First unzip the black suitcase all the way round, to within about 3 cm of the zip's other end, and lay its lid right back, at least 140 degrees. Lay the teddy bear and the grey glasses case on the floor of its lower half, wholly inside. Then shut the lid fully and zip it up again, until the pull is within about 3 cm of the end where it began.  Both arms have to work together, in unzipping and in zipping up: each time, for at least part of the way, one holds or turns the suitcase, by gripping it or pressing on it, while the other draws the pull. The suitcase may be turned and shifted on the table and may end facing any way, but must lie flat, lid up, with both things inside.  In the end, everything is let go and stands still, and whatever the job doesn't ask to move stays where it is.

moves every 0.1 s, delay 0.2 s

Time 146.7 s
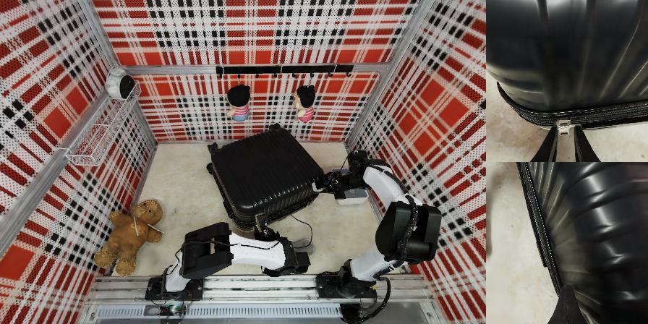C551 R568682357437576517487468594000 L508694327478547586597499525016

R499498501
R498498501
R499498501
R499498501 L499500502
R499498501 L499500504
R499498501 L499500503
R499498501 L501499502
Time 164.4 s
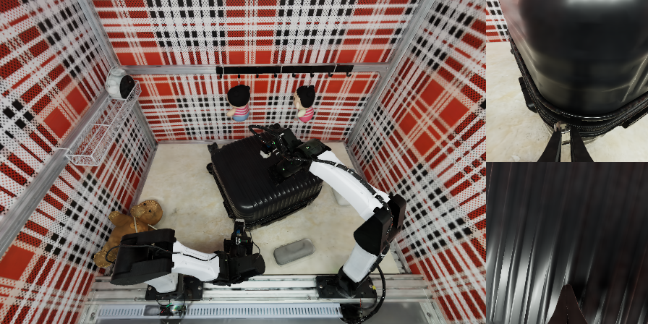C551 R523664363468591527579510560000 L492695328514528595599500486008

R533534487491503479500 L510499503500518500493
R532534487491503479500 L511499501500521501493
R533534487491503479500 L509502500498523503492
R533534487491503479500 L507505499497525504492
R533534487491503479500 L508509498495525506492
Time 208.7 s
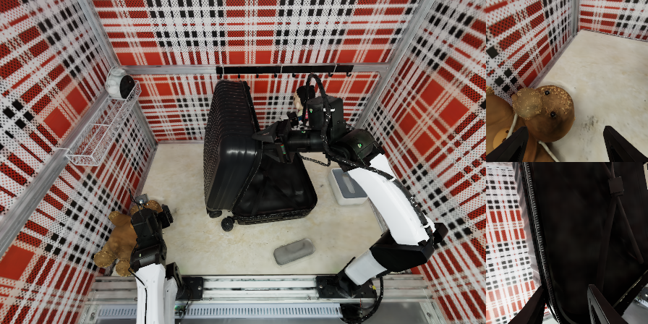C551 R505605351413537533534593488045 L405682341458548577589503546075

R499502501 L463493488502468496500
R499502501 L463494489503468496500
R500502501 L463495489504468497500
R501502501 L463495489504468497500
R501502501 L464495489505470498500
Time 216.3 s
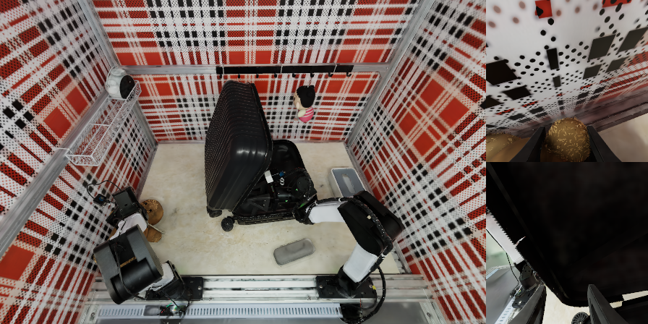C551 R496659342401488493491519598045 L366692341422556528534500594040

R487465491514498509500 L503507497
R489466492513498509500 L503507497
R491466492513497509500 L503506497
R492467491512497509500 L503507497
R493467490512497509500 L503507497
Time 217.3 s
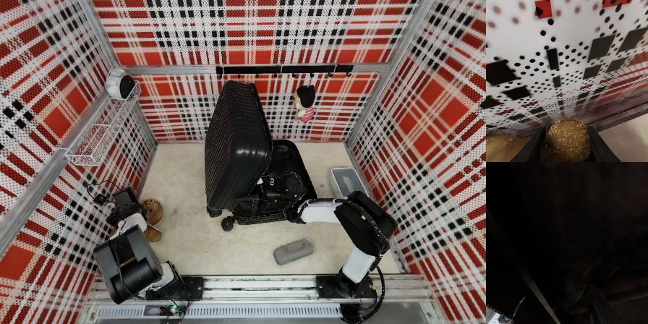C551 R488655340401486492491510599045 L366692341422556528534500594039

R500469491511497509500 L504507497
R500468491511496509500 L504507497
R500468490511496509500 L504507497
R500470490510496508500 L504507497
R501476489509496507500 L504507497
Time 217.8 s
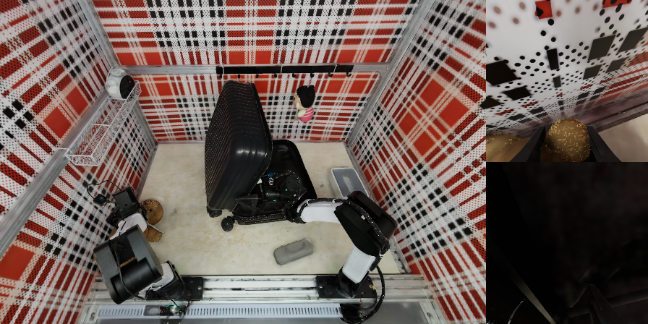C551 R488653341401485492491509599045 L366692341422556528534500594039

R502480489508497506500 L504507497
R503482490508497505500 L503506497
R503484490508497505500 L503507497
R503484491508498505500 L503506497
R502485491508498505500 L503506497
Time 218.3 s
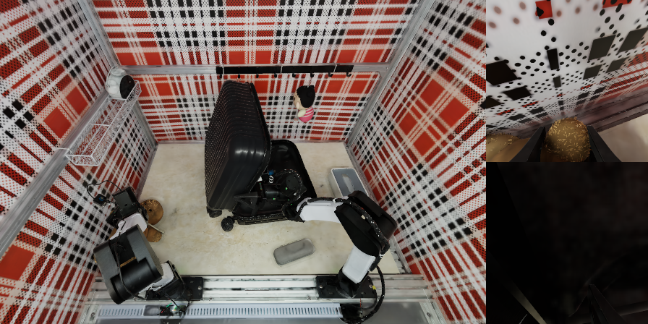C551 R487651341402483492490508599045 L366692341422556528534500594039

R502485491508498505500 L503506497
R502485491508498505500 L503506497
R502486491508498504500 L503506497
R502486491508498504500 L503506497
R507488493507499510500 L506499493496500496490
R513491495506501516500 L509492488493499494490
R512493495506500514500 L515481485493499492490
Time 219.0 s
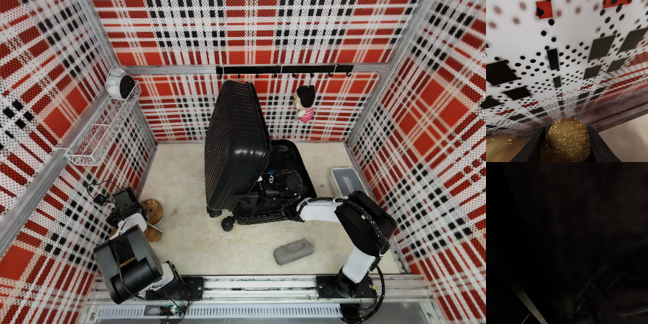C551 R488650340402482492490507599045 L366692341422556528533500594039

R509503498502500509500 L519471484494499492490
R506514508494502502460 L524459486497500494490
R503520514490503498460 L525448491501501497490
R501524514489503497477 L523447495504501499490
R501524506494500496493 L523447496505505500490
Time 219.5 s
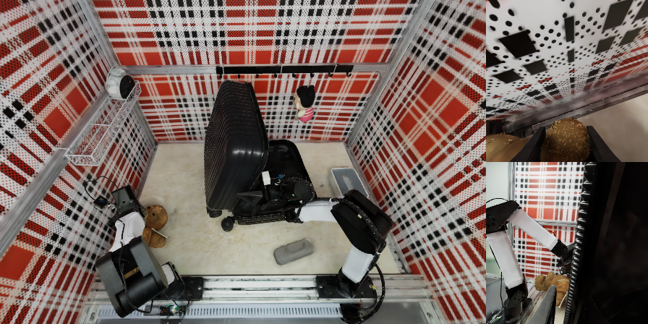C551 R490642338406467489490495599008 L374689335431569521535507593039

R501524506496501496494 L524447495505509500490
R500524506497500496494 L523447497506511501490
R500523506497500496494 L518447500507513503490
R499523505497500496494 L514450501506515505490
R499523505497500496494 L512453502506517506490
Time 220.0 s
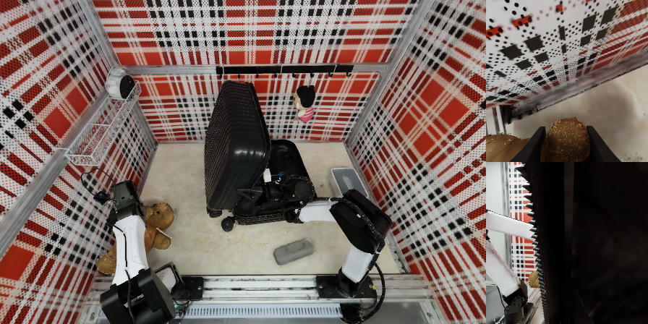C551 R491642338406466489490497599007 L383677332438573528544503590039

R499523506497500496494 L511451503506518506490
R496526506497501493494 L508450503507518507490
R492529507496501490494 L506451501508518507490
R488532508496501486494 L507453500508518508490
R485535509495501483494 L508453500508518508490
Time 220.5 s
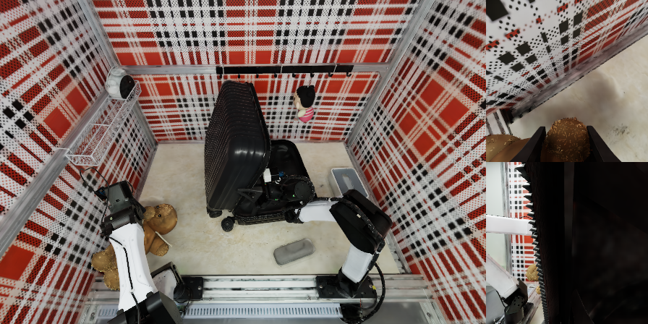C551 R491642338406466489490497599007 L389670330446574540560501580039

R480534508495501480494 L514447498508523508490
R477534507496501478494 L519442494508526507490
R475536507496501476494 L526438491508528507490
R475537507496501475494 L533438491508529507490
R479538507495502477494 L531449494507526506490
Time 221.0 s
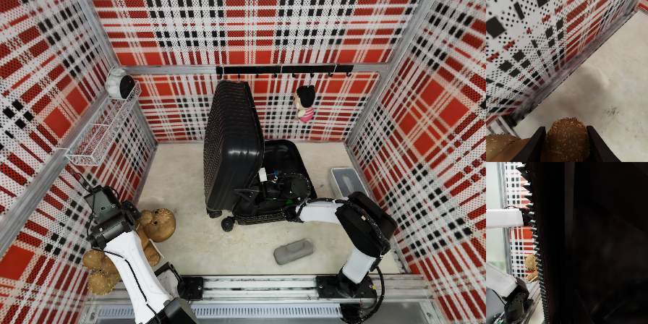C551 R487641337404474489490497599007 L392660326457574552576498566039

R480539507495502477494 L534452495506525506490
R481540507496502477494 L536452495506525506490
R482540507495502477494 L534451496507523506490
R482541506496502476494 L525445495508519510490
R481542506496503475494 L518444496508515511490
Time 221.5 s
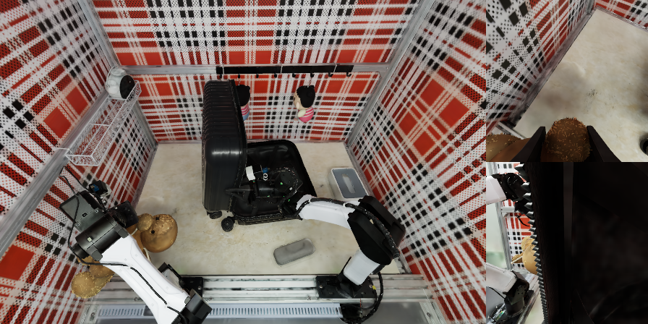C551 R480641336402487489489498599007 L403646322473572563589494545039

R484542506496503476494 L512449498508512511490
R483543506497503475494 L510461500507510511490
R482543505497503473494 L510475501506508510490
R479543505498503472494 L509481501505506509490
R477541505498503472494 L505480502505504510490
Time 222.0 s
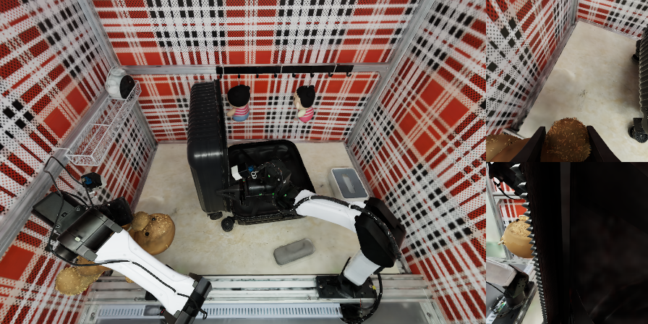C551 R472642335401502488488498599007 L406636320478570568593495535039

R475540505499503476494 L503479502506503510490
R474538506499504479495 L502479502506503510490
R474538506500504482495 L501480502505503510490
R472538506500503484495 L500484502504502508490
R473538506500503485495 L499490501503501505490
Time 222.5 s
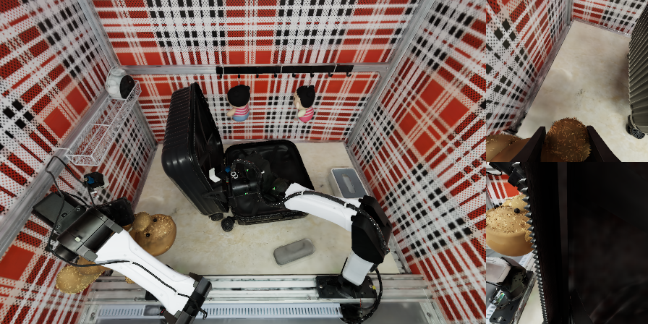C551 R461645334403520489488499599006 L407634320479568570595496532039

R474538507500503486495 L499495501502500503490
R475537507500503487495 L499498501
R476536508501503488495
R477534508501503489495 L498501501
R478532508501503490495 L498502500
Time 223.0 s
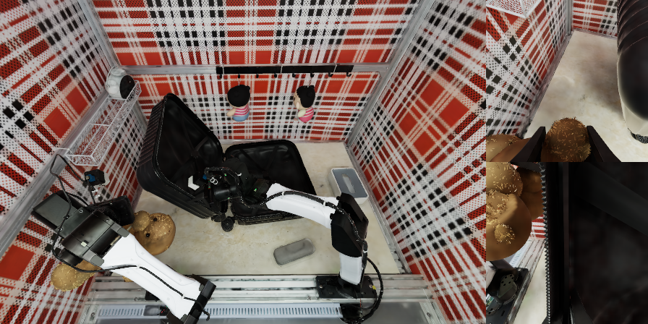C551 R448653332405530489488498599006 L408630320475564573595501531039

R481529509501503491495 L498502499
R484525509501503492495 L499503499
R487520509501502494495 L499503500
R489515508501502495495 L500503500
R494508508500502497495 L499503499
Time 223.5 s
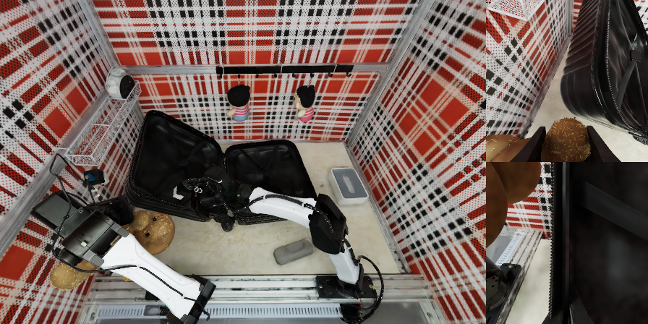C551 R438664331408538490488496599006 L407630320475564573595502531039

R495505508500501498495 L499503499
R496502509500501498495 L499502499
R496502508 L500502500
R497500509 L500502500
R497498508 L500502500
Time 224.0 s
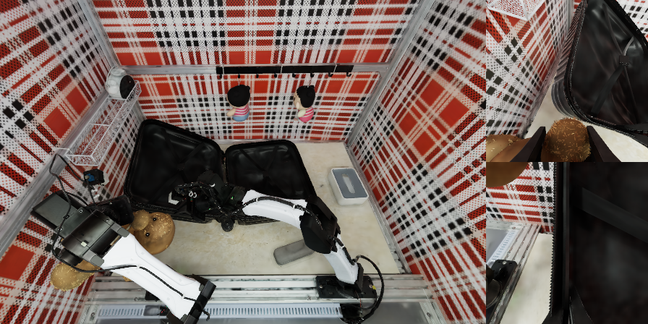C551 R435670331410543490488496599006 L407630320475564573595501532039

R497497507 L500502500
R496498507500501500495
R495500509
R496499510
R497498511
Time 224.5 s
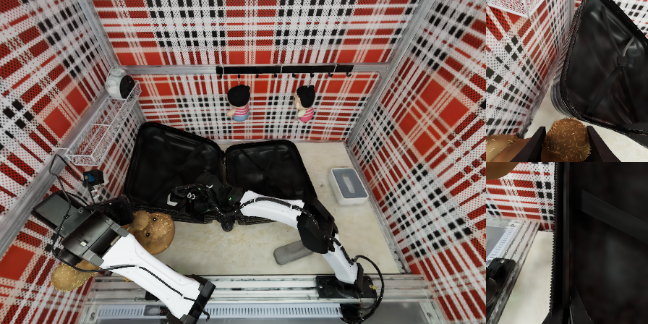C551 R434672331411544491488496599006 L407631320475564572595501532039

R497497511
R497497511
R497497511
R497496508
R497495507
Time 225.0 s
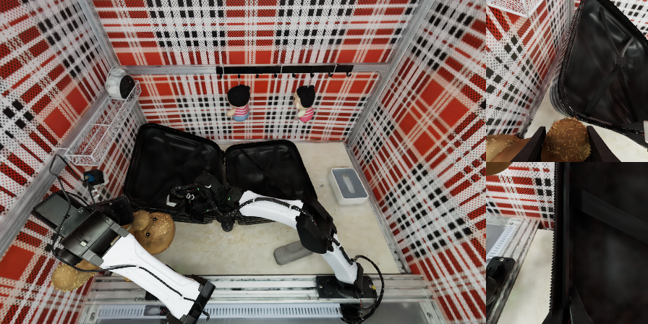C551 R434672331411545491487496599006 L407631320475564572595501532039

R497495507
R498502506499501501495
R499508506498501499495
R500513506497501497495
R501518505497501495495
R502522505496501495495
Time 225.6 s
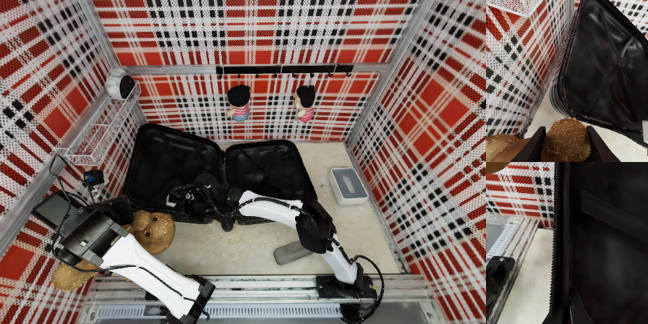C551 R434673331412546491487496599006 L407631320475565572595501532039

R503526505496501494495
R503525505496501495539
R503524505496501495539
R505525505495502493527
R510522504494504491500
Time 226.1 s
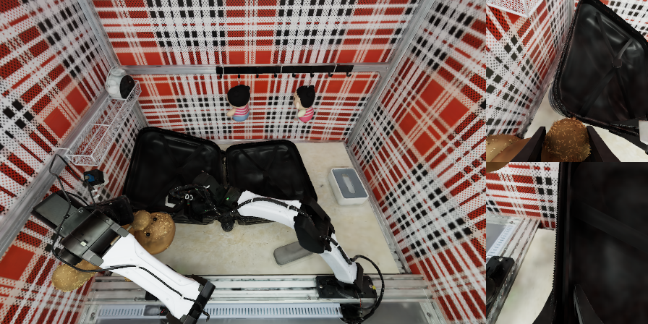C551 R432674331411544489485494599043 L407631320475565572595501532039

R511520504494505490500
R512522505494505489500
R512522505495505489500
R511522504495505489500
R509519501495504491500
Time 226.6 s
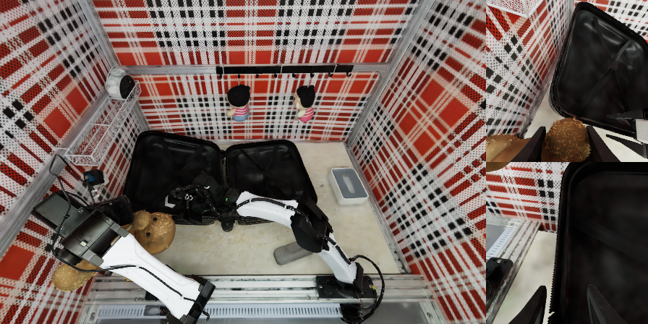C551 R432674332411543489485495599044 L407631320475565572595501532039

R520508499496502492500 L508498502499501499490
R531497498497500494500 L517495504497502498490
R541485499498499495500 L525491508498505498490
R545469500 L527486508499505500490
R546464496502496500500 L523486507500504501490
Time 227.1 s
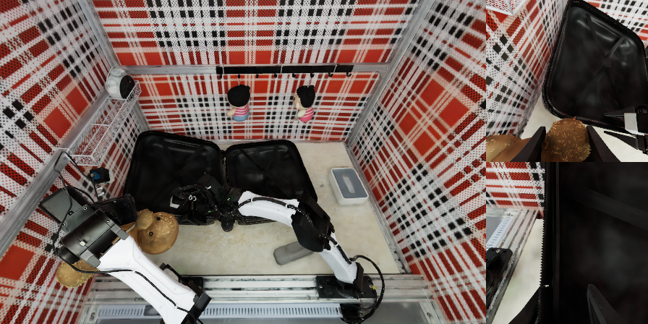C551 R439681333415552490489502599044 L413631323482567573597500524039

R547466490504494501500 L520487508501503501490
R539474487504493500500 L510487506502500501490
R539483485504492499512 L509487508503500502490
R541490484503492497512 L511486510504502502490
R547496481503492496506 L516486513504505502490
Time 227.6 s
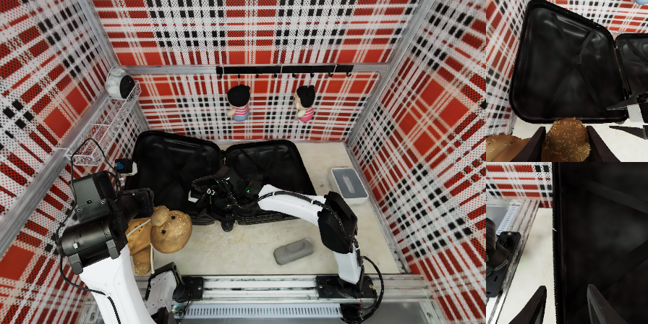C551 R455673334417555491489501599049 L424629326494568573600499510039

R536492484503493498500 L509486510505502501490
R533491484503493499500 L508487511505502501490
R531492484503493499500 L511487512506504501490
R537497483502493497508 L519487514506509502490
R539497483502493497508 L521488515507510501490
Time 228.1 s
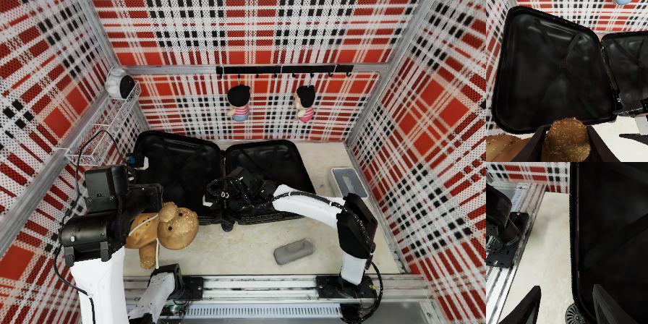C551 R469676330422561489486500599055 L432627330503567574600499497039

R539497483502493497509 L520489516507510501490
R538500482502492497505 L520491516507510500490
R538502481502492497507 L522494517507511500490
R538503481501492497505 L523496517506512500490
R538504480501493497507 L524496517507513500490
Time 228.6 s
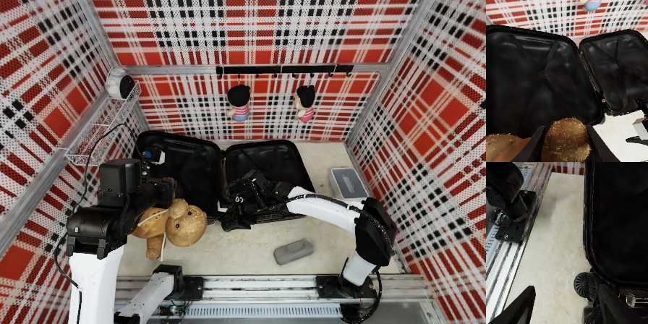C551 R483679327427567487482500598069 L442626334517563576598499479039

R538503481501493497500 L524496517507513500490
R538504481501492497506 L525496516508514500490
R538505481501492497500 L525495516508515500490
R540507480501492496509 L526496516509516499490
R543508478501492496507 L528496516509517499490
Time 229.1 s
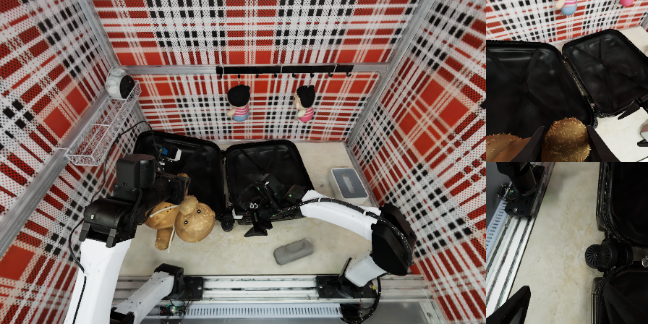C551 R497683324432572486479500598079 L451628339529561574593499464039

R545508478501492496500 L530498516509519499490
R536505481500492497500 L525494513508516499490
R536506481500492496500 L524493513509516498490
R538508480500492496500 L526494513509516498490
R545511477500492495500 L529497514509518498490
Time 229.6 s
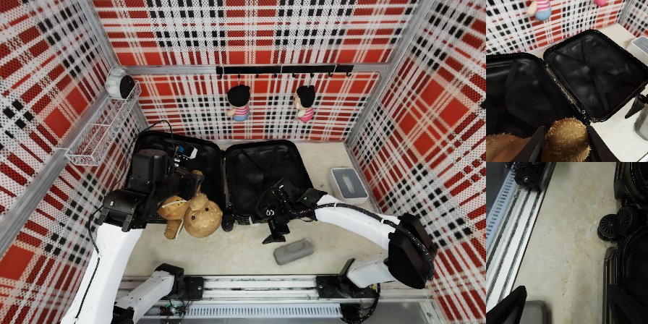C551 R511687320438577485475499597085 L460631345543558569586499448039

R537507480500493496500 L524496512508515499490
R536507480501492496500 L524495512508516498490
R538510481501492495500 L526494512508517498490
R546514479501492494500 L530496513508519498490
R537510481501492495500 L525495510507515498490
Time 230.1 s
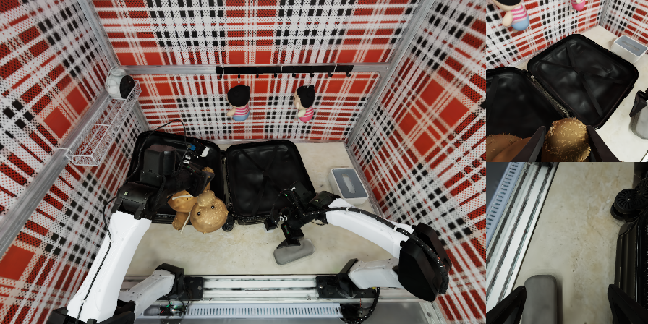C551 R525691316443581484471499596085 L469634349555555563576499434039

R537511482500494495500 L527496511507516498490
R538513484500497495500 L529494512507518497490
R540514484499499495500 L530495513507519497490
R527509484499498497500 L536495516507522496490
R514503486499496499500 L540490516509524495490
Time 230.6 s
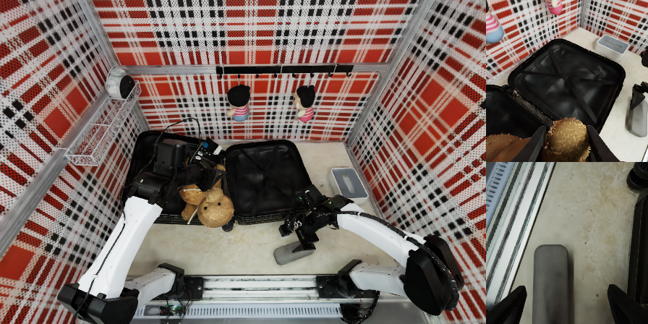C551 R540697314449585486472499596085 L479638355566555551562497422039

R506500487498496500500 L534483512510521495490
R504500487498496500500 L535481512511522494490
R504500487498497500500 L537480512510523493490
R504500487497497500500 L532480510510520493490
R503499489497498500500 L535486512509521492490
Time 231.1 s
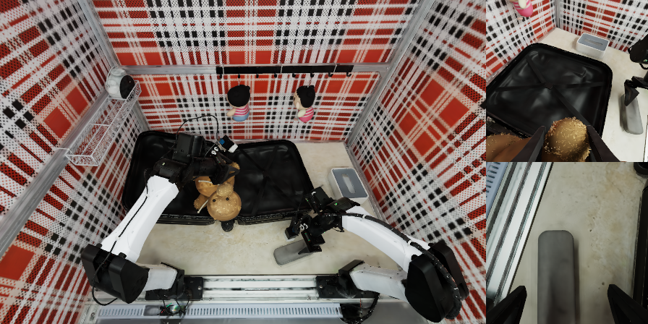C551 R542698313449585486471498596085 L491641361578552535543496410038

R502499493 L536489511508523491490
R500499496 L531486509508520491490
R499499498 L533489511508522490490
R499499499 L534491509507523489490
L529487507507520490490
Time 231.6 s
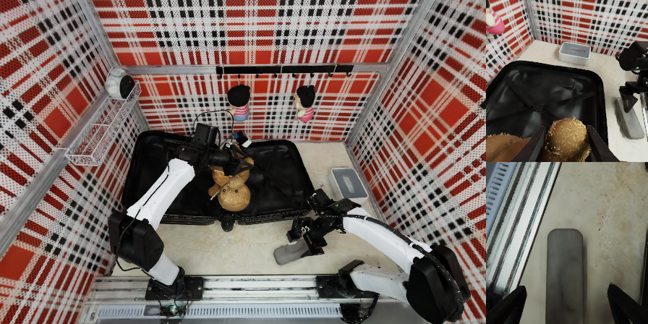C551 R543698311451585483469500595085 L503645367586547518523495403038

L530494507506521489490
L530497506505523488490
L525493505505519488490
L525501505502520489490
L525505503500521489490
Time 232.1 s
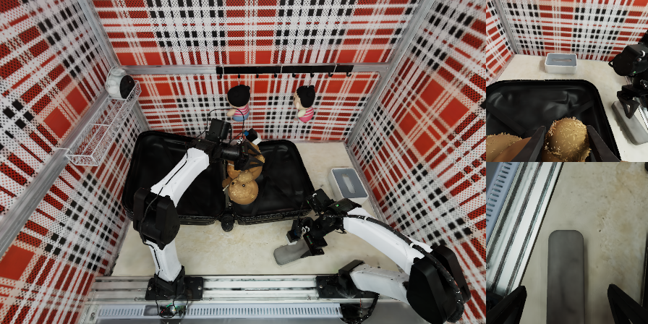C551 R543698310450585483469501595085 L515648374592538499501496400038

L522498503501518489490
L519509501500516493490
L515516499499515497490
L512510500500513498490
L507520498501510504490
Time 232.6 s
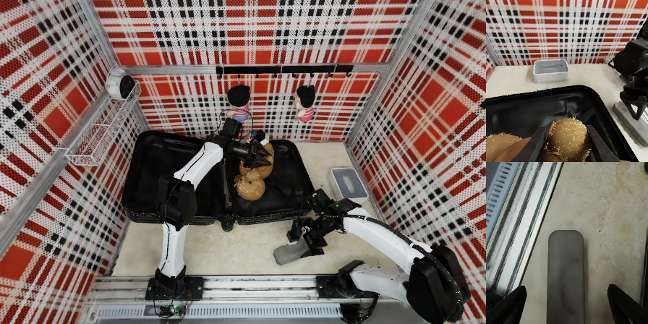C551 R543698310450585483469501595085 L524656379593533484484496401038

L501529494501507510490
L499523493502505510490
L499530496503503513490
L497534498504502515490
L498527500504502513490
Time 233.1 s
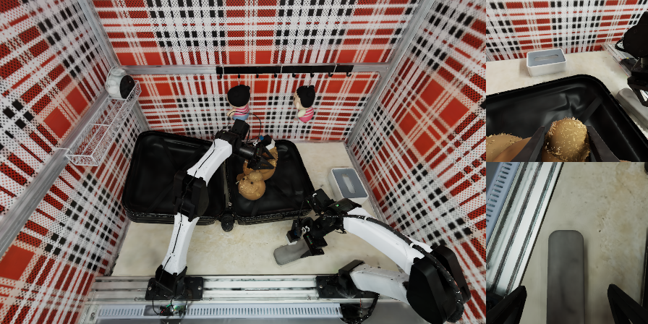C551 R543698310450585483469501595085 L527666380588543478477498403038

L499527500503502511490
L499524499503502508490
L499518498502502506490
L500518497501502503490
L501518498
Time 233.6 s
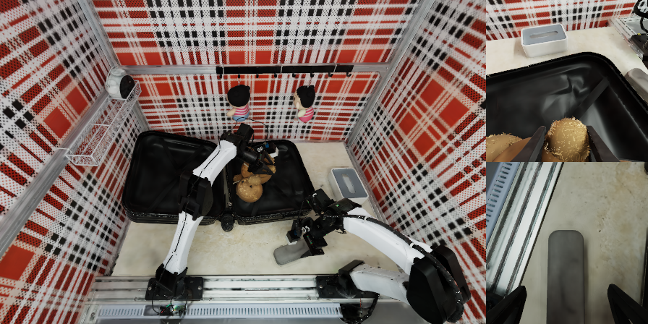C551 R543698310450585483469501595085 L527675381581555481477500403038

L500518497
L500512497
L500510497499502500490
L499508496
L500507495
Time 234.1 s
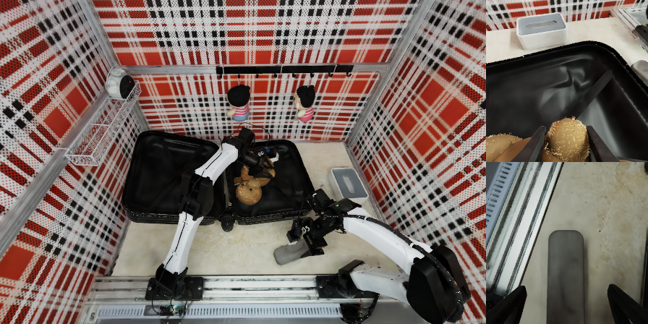C551 R543698310450585483469501595085 L527682381580557480477499403038

L499510494498502500490
L499507494
L499502495
L498502495
L498502495
